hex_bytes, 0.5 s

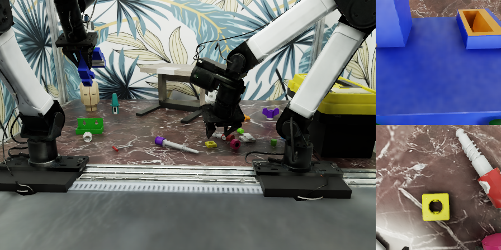R 83 300 802, -12 87 48, 96 -1 26, 50. L -306 122 905, 3 91 41, 100 -1 -4, 26. Camera 354, 0 32 95, 100 0 0

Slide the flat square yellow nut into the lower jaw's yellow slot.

7F380491F80B7F67EB77F800800800800800809FFF
